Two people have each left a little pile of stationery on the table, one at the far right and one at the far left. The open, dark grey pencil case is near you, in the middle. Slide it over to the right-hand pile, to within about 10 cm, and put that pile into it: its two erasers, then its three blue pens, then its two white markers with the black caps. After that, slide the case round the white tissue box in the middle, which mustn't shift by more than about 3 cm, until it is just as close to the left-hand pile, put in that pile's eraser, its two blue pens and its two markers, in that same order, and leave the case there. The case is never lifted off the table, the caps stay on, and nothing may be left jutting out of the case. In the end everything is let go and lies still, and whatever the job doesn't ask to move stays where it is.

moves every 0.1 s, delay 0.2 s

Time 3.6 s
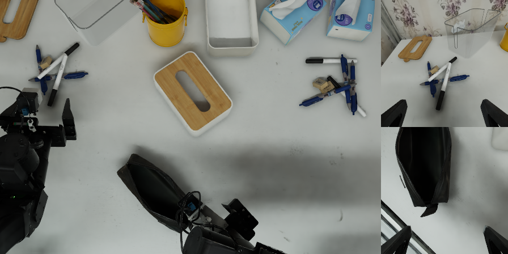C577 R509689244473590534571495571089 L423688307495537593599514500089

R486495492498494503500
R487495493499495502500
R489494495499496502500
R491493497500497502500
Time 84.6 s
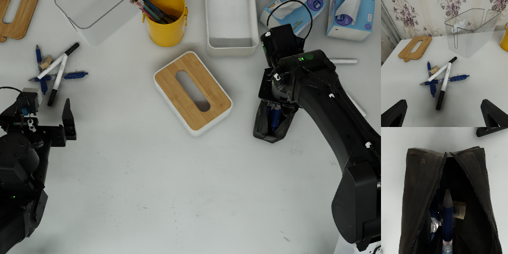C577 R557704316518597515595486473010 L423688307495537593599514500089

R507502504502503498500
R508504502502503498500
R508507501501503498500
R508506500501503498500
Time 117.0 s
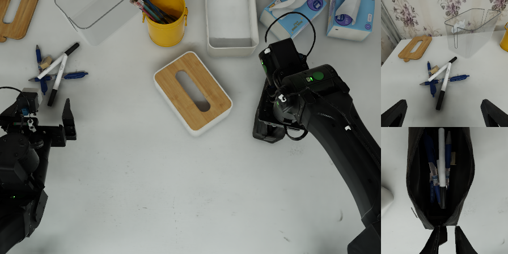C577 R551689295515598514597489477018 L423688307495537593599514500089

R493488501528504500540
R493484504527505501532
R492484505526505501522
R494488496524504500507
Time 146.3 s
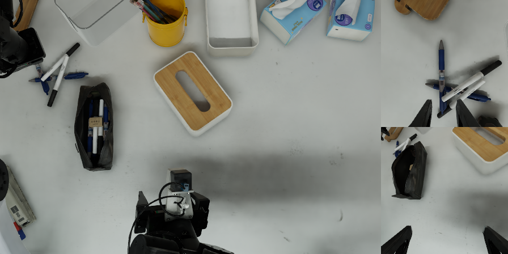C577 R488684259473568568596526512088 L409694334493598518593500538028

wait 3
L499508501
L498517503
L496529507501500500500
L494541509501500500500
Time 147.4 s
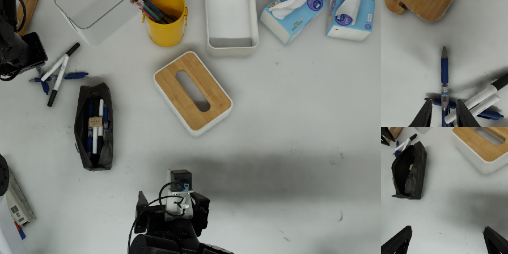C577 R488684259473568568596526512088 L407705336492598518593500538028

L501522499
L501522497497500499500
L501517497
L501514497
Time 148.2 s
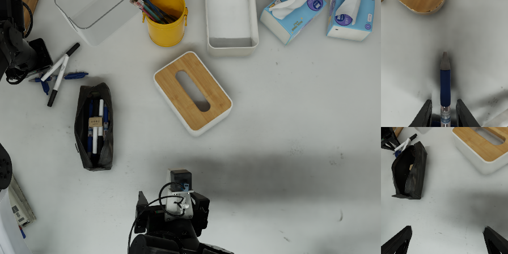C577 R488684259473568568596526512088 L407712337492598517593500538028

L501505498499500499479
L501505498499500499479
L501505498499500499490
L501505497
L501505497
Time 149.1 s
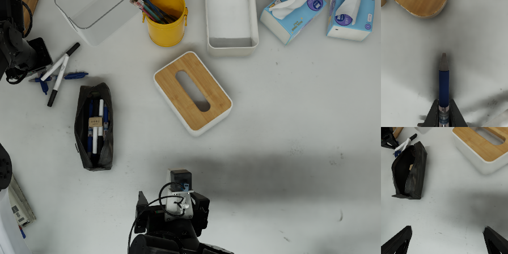C577 R488684259473568568596526512088 L407712337492598518593500538010

L504456491501505500500
L513443485503512500500
L522429482505518500500
L526427481506521500500
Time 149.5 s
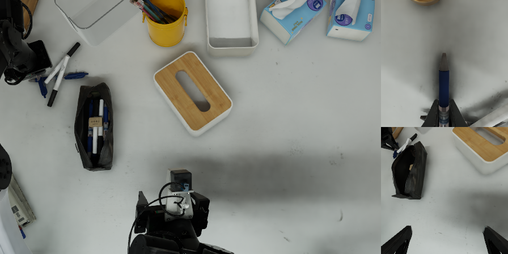C577 R488684259473568568596526512088 L407710334493599514594502534010

L528434482505521500500
L526453484503518499500
L521468485501514499500
L514478488500509499500
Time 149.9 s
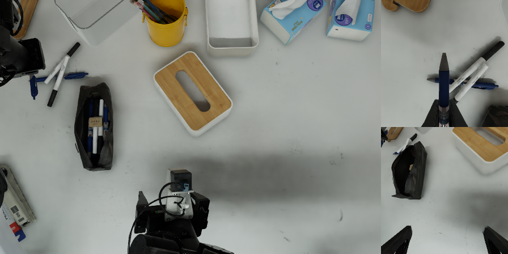C577 R488684259473568568596526512088 L412693329495598519599501517010

L510480493501506499500
L508478496503504499500
L508478498504503499500
L508478499504502499500
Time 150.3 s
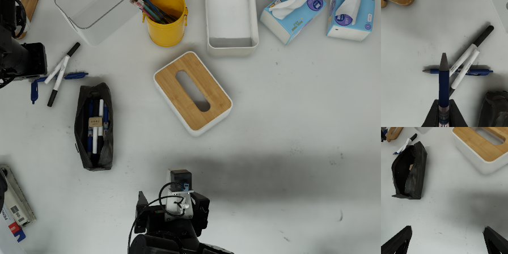C577 R488684259473568568596526512088 L414693326497599516599502511010

L508478499504502499500
L507480500504501499500
L505484501504501500500
L502492501
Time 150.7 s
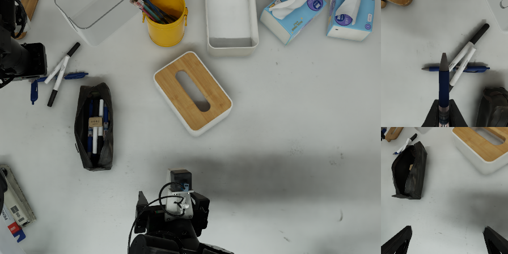C577 R488684259473568568596526512088 L415689325498598518600501510010

hold
L499502501
L499503501
L499503501
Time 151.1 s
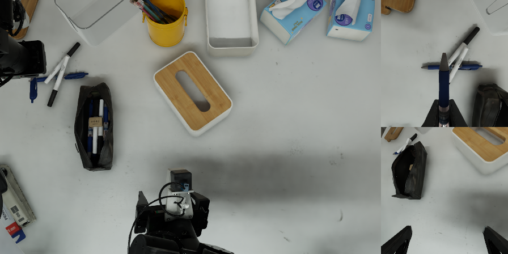C577 R488684259473568568596526512088 L416686326498598520600500509010

L499503501
L499503501
L499503501
L499503500
L499503500
L499503499
L499502500
L499502500
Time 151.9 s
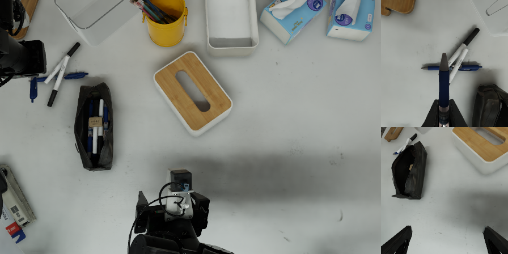C577 R488684259473568568596526512088 L416687326498598520600500509010

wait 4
L509501492499500503500
L518501484499500506500
L529500476500500510500
L534490474503500513500
L532482477507499515500
L517481487508497512500
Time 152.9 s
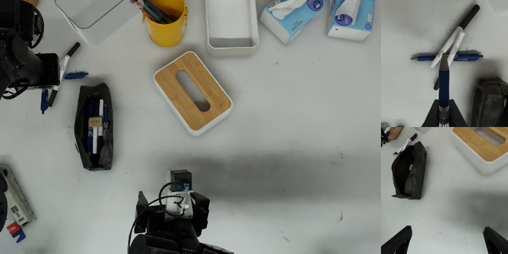C577 R488684259473568568596526512088 L425692318492599514600507505010

L514486486507496512500
L516490483506495513500
L521491475505496515500
L518489482505497512500
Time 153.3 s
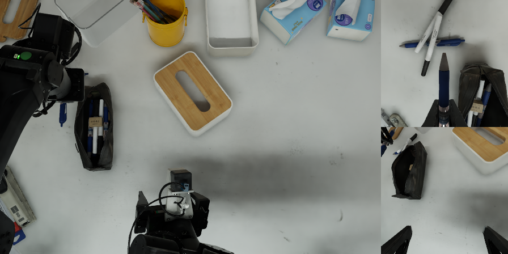C577 R488684259473568568596526512088 L433690311481596518598518504010

L517490481505496512500
L515493478505495513500
L511494479504495512500
L508505483504496510500
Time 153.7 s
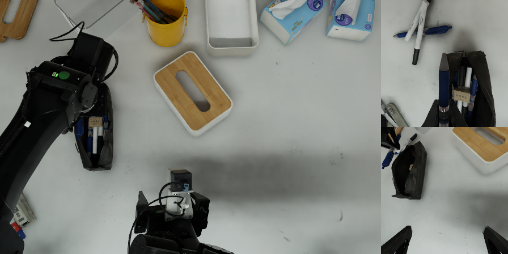C577 R488684259473568568596526512088 L442690305471593521596529504010

L498512490504495507500
L492512494504495506500
L493512500504496504500
L493511504505497503500
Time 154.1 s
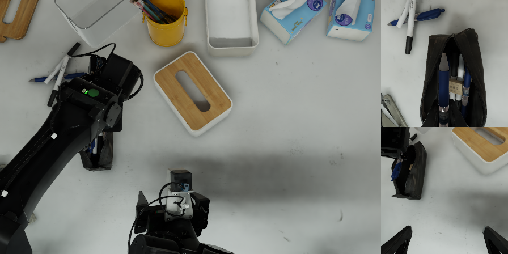C577 R488684259473568568596526512088 L445695299465591520593535504010

L493514503504498503500
L493510502503498503500
L493508502503498503500
L491507503502498503500
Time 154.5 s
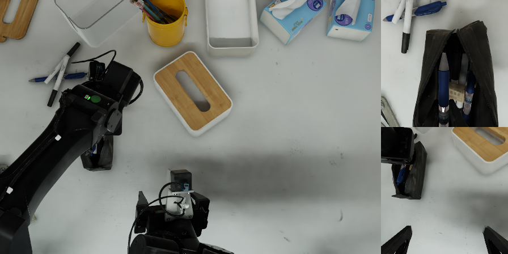C577 R488684259473568568596526512088 L445699299464591522593535505010

L489509501501499503500
L489507500501499503500
L488506500500499503500
L488505500500499503500
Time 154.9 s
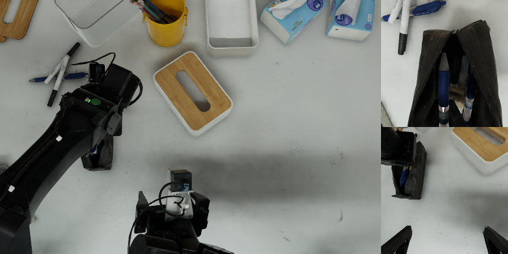C577 R488684259473568568596526512088 L444701300465591523594535506010

L487505500501499503500
L489505499500499503500
L491502499500499503500
L493499501
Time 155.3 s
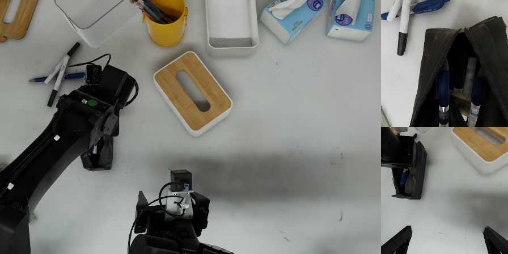C577 R488684259473568568596526512088 L442704300464591523593535507010

L494499500
L494499500
L493499500500500503509
L494499500500500503509
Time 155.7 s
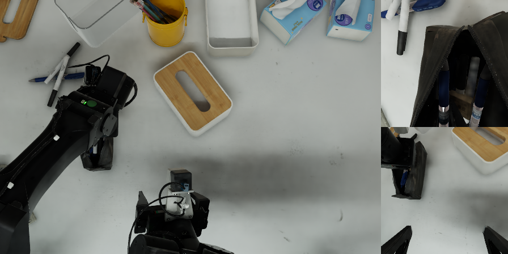C577 R488684259473568568596526512088 L442704300464590523593535507010

L495499499500500502507
L496500499
L497500499
hold
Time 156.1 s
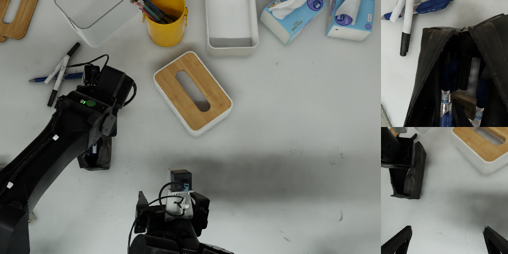C577 R488684259473568568596526512088 L441703300463590524593537507017

hold
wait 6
L504487498
L507475497
L512452495
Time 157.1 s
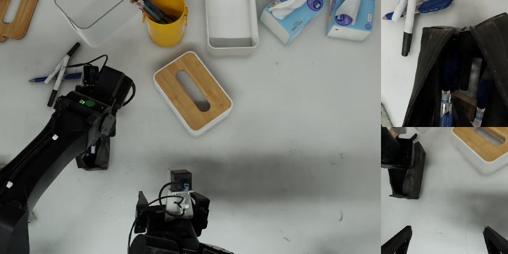C577 R488684259473568568596526512088 L440703300462589523592537507017

L516432496
L512426501505493496500
L502432502506487493500
L487456505504481491510
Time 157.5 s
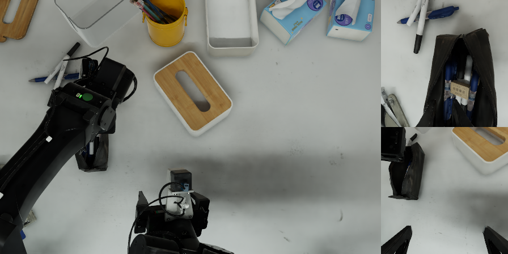C577 R488684259473568568596526512088 L443688301463589525593536508018

L479476507503477489510
L475490511504476487506
L479497515505476486500
L482501520505476486500
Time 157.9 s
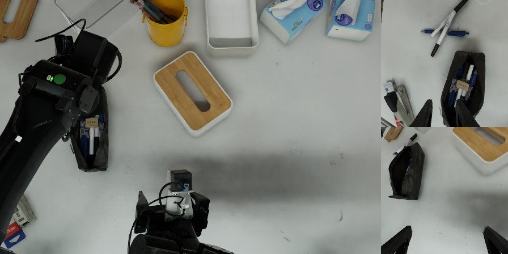C577 R488684259473568568596526512088 L436676304465591523592528529027

L484502523506476485500
L484503525506476485500
L483503524505475485500
L483503526505475485500
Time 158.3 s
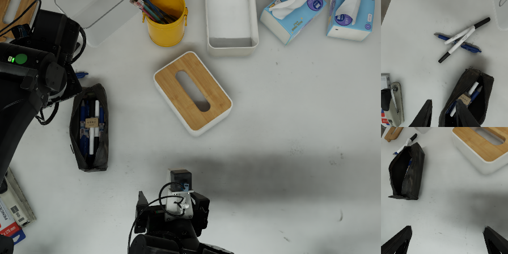C577 R488684259473568568596526512088 L427675310470593520584516552028

L484503526505475485500
L484505523504475486500
L485505522504475486500
L486508520503474486500
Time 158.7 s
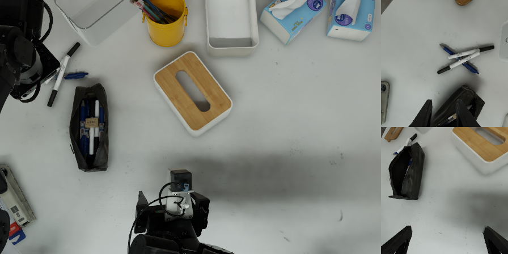C577 R488684259473568568596526512088 L418675318477596518569503573028

L487511519502474485500
L490515517502474485500
L493518515501474486500
L496522512501473486500
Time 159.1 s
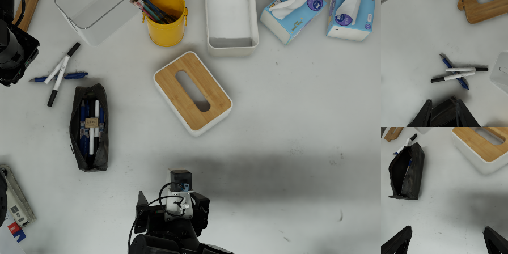C577 R488684259473568568596526512088 L411677324483597516547494588028

L498524513501473486500
L500526511501474487500
L501526512502476488500
L503522512502480490500
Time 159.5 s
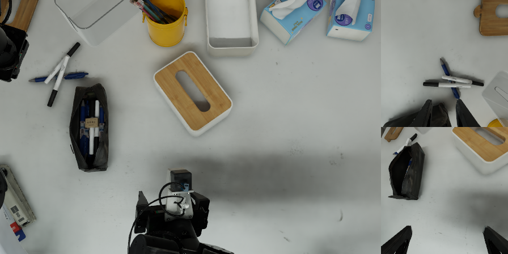C577 R488684259473568568596526512088 L407683326490599512522491597028

L504521510502483491500
L505522508500486492500
L505522506500488493500
L505522506499490493500
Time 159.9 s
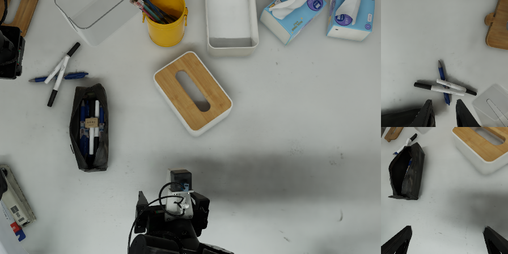C577 R488684259473568568596526512088 L406687327494599512504488599028

L505520505499492494500
L505519505499492494500
L505519504499492495500
L505517504499494495500
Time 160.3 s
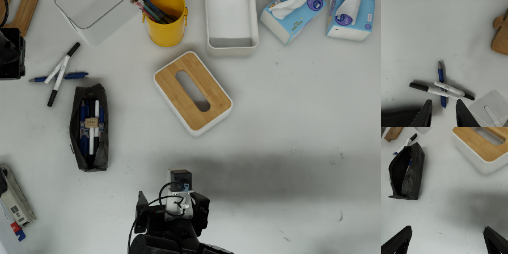C577 R488684259473568568596526512088 L406690328496599512496488599028

L505515504499496496500
L505513504499497496500
L505512503499498496500
L505512502498498497500
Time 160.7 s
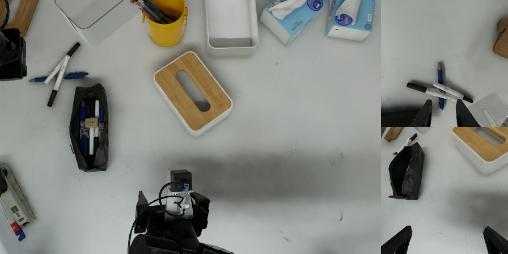C577 R488684259473568568596526512088 L406691328497599512492488599028

L504512502498498497500
L504510502499499497500
L503505502
L502499502
